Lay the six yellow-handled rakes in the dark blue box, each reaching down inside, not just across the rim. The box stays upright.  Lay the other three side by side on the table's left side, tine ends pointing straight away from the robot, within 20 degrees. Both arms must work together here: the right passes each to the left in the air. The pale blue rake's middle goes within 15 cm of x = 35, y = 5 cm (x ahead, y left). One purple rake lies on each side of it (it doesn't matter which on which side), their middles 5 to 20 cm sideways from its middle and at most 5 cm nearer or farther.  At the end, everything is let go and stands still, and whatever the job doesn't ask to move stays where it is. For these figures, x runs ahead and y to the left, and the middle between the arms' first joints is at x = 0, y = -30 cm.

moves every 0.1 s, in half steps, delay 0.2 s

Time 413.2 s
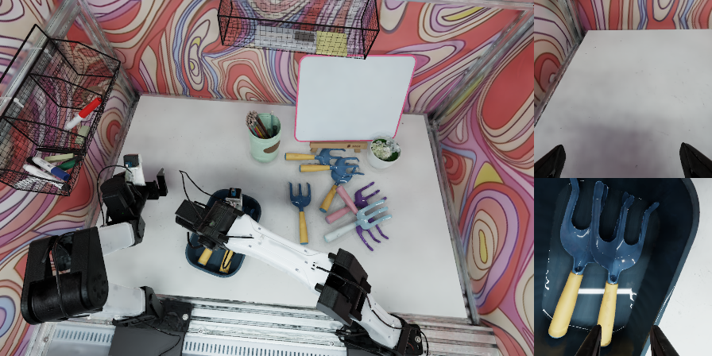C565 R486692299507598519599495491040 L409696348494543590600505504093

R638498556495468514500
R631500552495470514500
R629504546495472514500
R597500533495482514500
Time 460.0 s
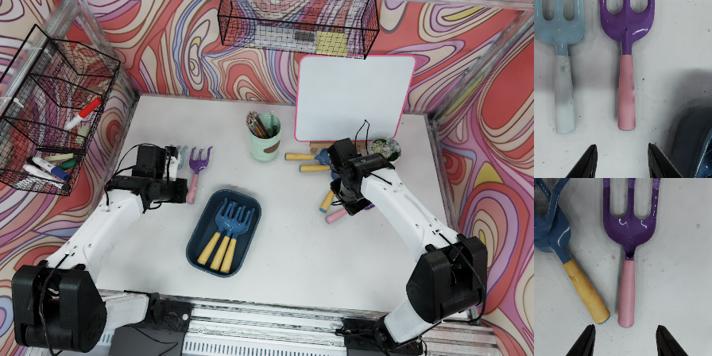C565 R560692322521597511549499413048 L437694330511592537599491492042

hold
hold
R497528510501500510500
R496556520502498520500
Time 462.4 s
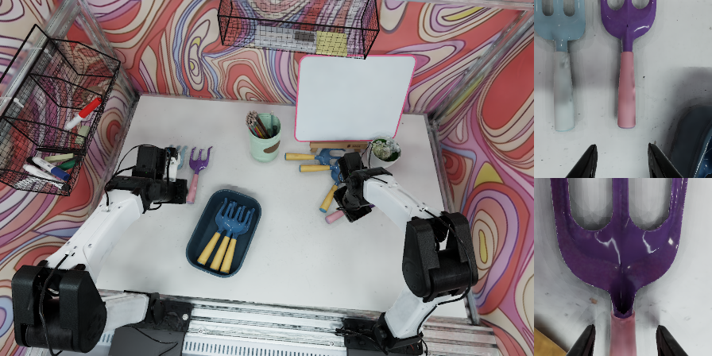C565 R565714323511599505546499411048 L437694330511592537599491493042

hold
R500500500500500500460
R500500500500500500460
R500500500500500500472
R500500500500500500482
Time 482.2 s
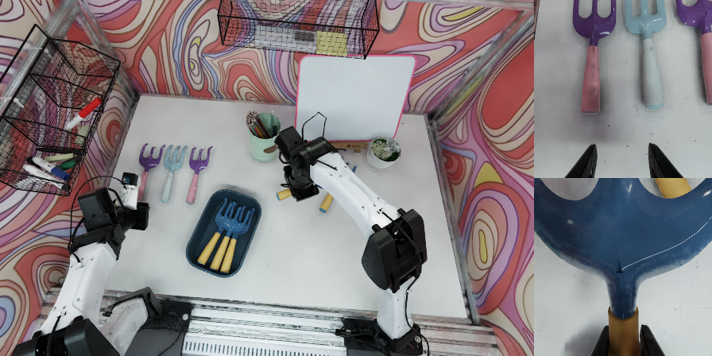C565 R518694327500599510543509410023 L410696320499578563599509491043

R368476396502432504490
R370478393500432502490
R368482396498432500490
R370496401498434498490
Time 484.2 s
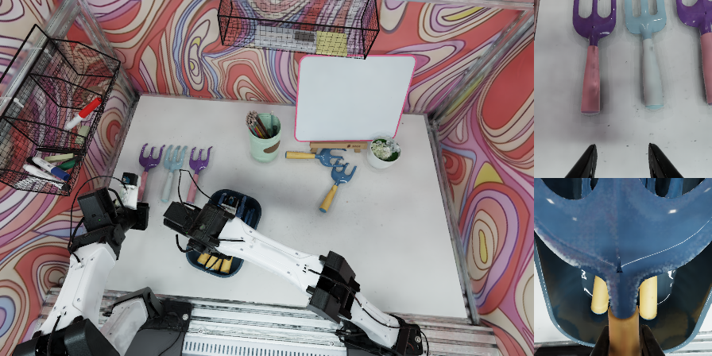C565 R469692290493599508594509467023 L410696320499578563599509491043

R491520509501500506490
R484538518503498510490
R490560521503498508490
R494564525503500508490
R494550519503500508490
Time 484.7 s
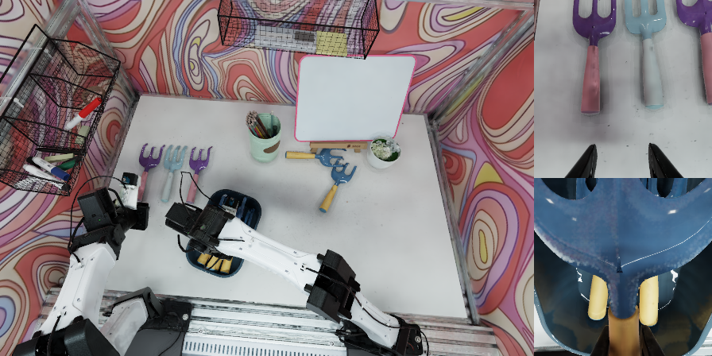C565 R469698291494600507594508468023 L410696320499578563599509491043

R493538513503500508490
R493524507503500506490
R494518503
R496510500502500502517
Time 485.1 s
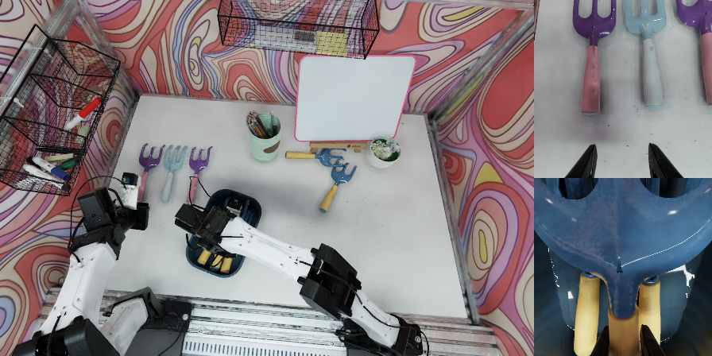C565 R470707293494600506594508467023 L410696320499578563599509491043

R500508498500500502517
R508504497500500498515
R513502493497500494500
R521470488495500492500
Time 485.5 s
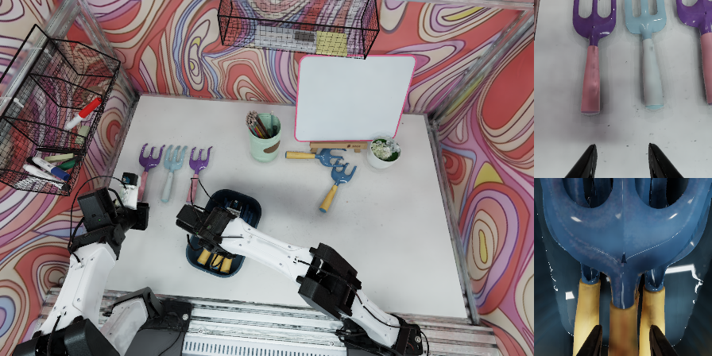C565 R470708293493600507594509467038 L410696320499578563599509491043

R527440485495498490500
R522400502497502494500
R518374518502504500500
R535392555512530505500
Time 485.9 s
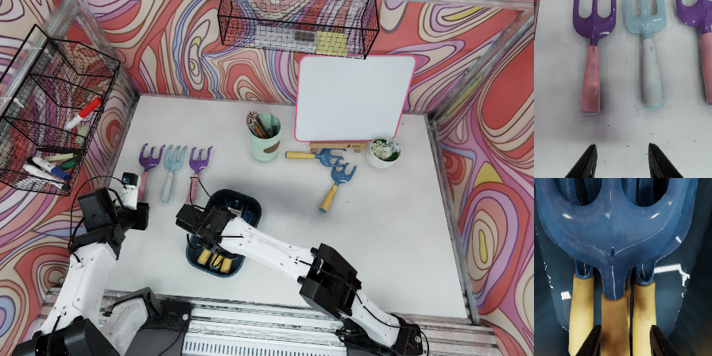C565 R471702293495600506594506467038 L410696320499578563599509491043

R564434587516554505500
R607480611518572498500
R622488629522580500500
R625484637528582503505
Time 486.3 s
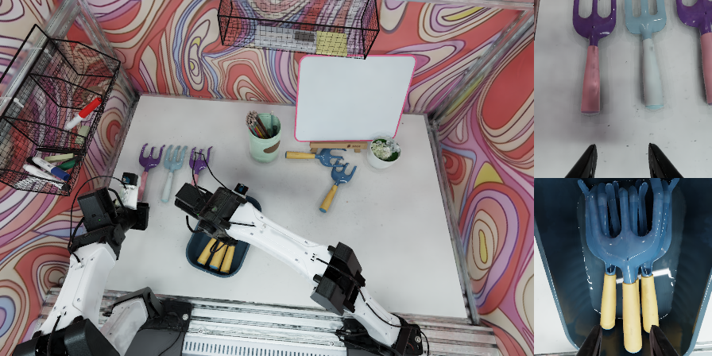C565 R477691303495599511587510451038 L410696320499578563599509491043

R619478640533580507505
R617480636533580505505
R617484632530580503500
R620488630530580501500
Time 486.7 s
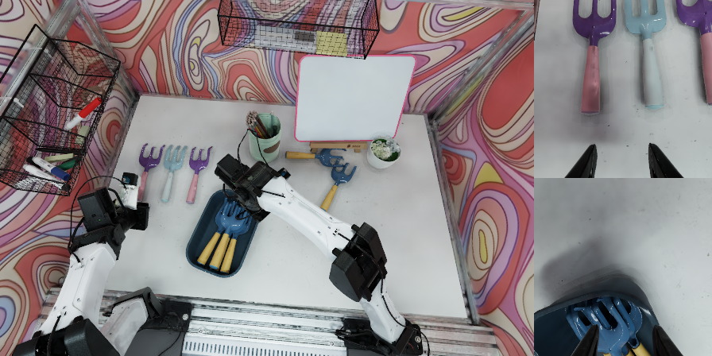C565 R498694324503598520561514422043 L410696320499578563599509491043

R624494627528580499500
R618502624526576498500
R612512622524572496500
R585518597518556496500
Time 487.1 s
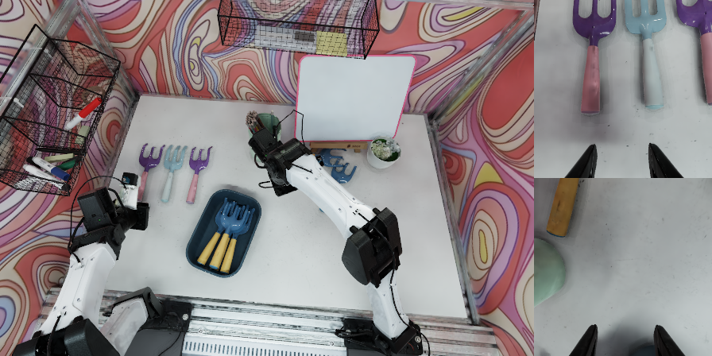C565 R518692344512595528526525407045 L410696320499578563599509491043

R563516573512540497500
R536508537508524495500
R513500515506512495500
R506502497501508494500
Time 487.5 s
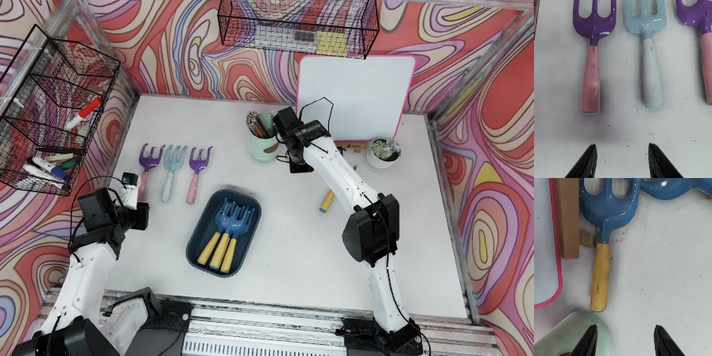C565 R530695359518593532502532405045 L410696320499578563599509491043

R504502498501506494500
R504502498501504494500
R502502498501504494500
R502504498
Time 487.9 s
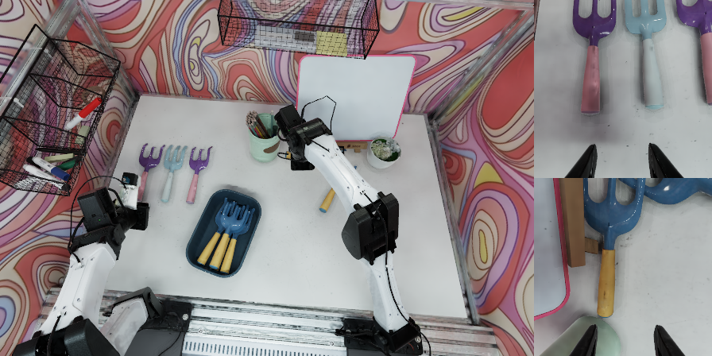C565 R530694359519593532500533406045 L410696320499578563599509491043

R502504498
hold
hold
hold
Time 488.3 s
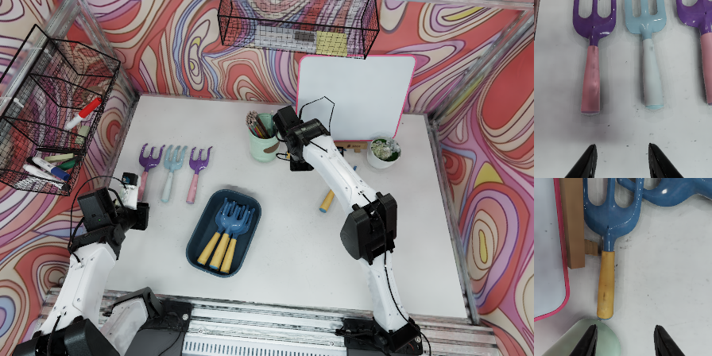C565 R530695359521592532500533406045 L410696320499578563599509491043

hold
hold
R491516529502498518493
R483532560503496536493
R489560575504496540490
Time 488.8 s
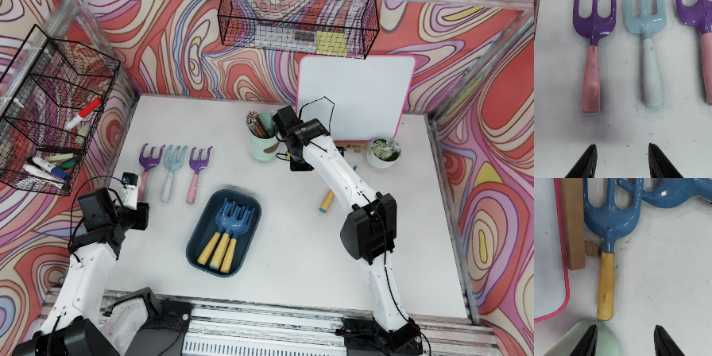C565 R530695359521592532500533406042 L410696320499578563599509491043

R501580580503498536493
R503574558502498522500
R494560541503496514500
R484534528505494510500
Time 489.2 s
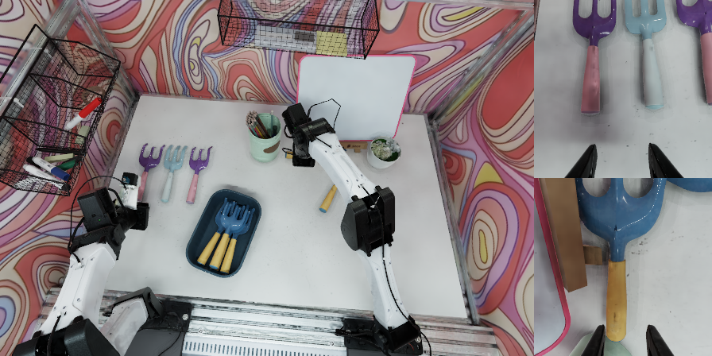C565 R533707368511595530492531405032 L410696320499578563599509491043

R478516524507492509500
R483516516503492508500
R485514513503494508500
R487506511503494508500
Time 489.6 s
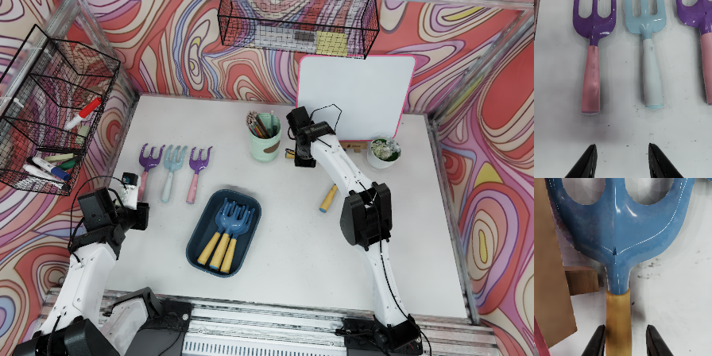C565 R533713370510595531492531405032 L410696320499578563599509491043

R487500511503494508500
R487498509503494508500
R489498509503494506500
R489498509503496506500
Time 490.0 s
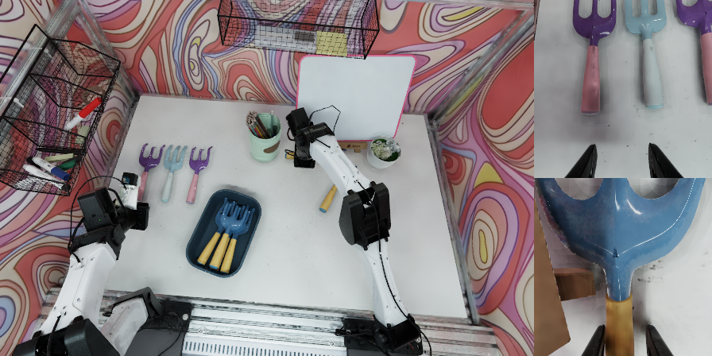C565 R533714370509595531492531405032 L410696320499578563599509491043

R491498509503496506500
R493500507
R496500504
hold
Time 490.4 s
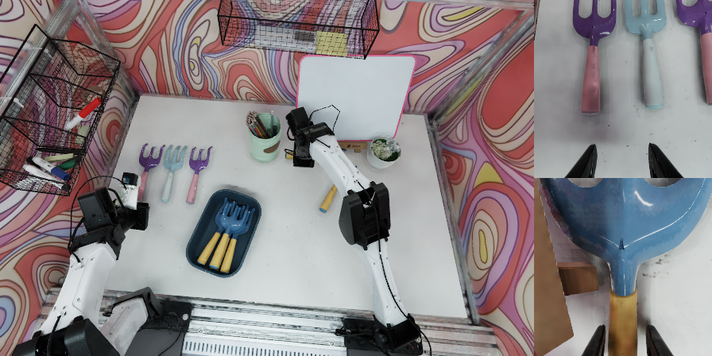C565 R532713371506595532493532405032 L410696320499578563599509491043

hold
hold
hold
R502500500500500500469
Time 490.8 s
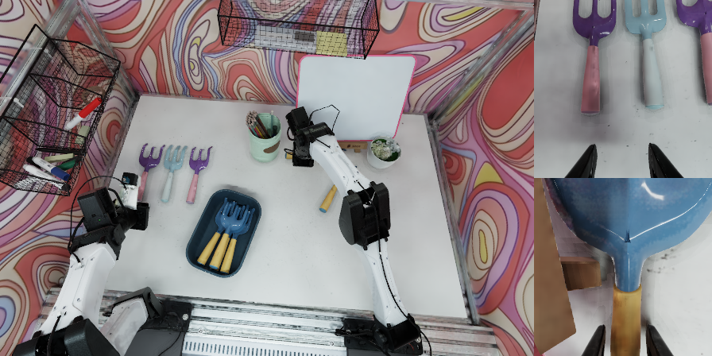C565 R531713372505595532494532406032 L410696320499578563599509491043

R502500500500500500469
R502502498500500500479
R500502498500500500479
R500502498500500500479
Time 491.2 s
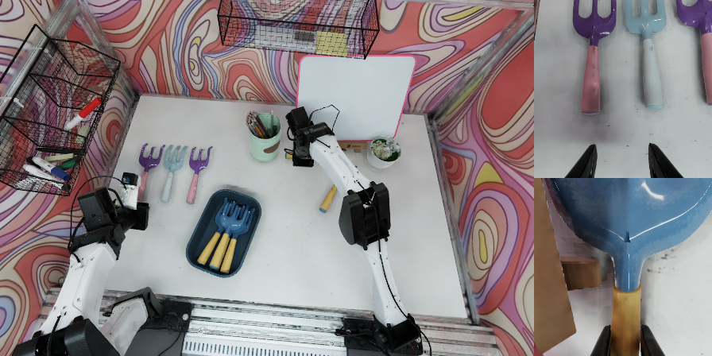C565 R531713372505595532494533406023 L410696320499578563599509491043

R491500487500502500490
R482498476502504500490
R478494460498504498490
R473488444494504499490
R472464438490502497490
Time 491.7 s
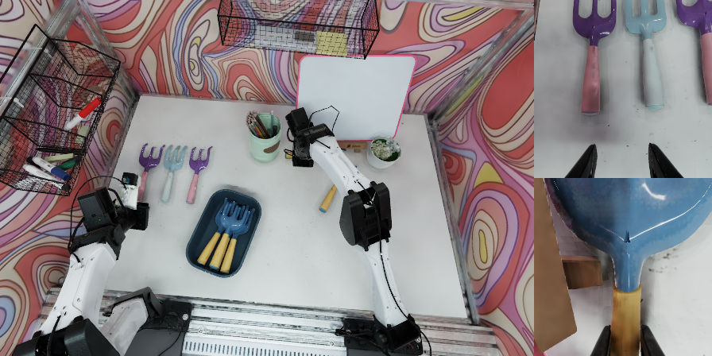C565 R530713371505594535493535407023 L410696320499578563599509491043

R478442434490502497490
R484410435492502497490
R490378437
R476348436506496501490
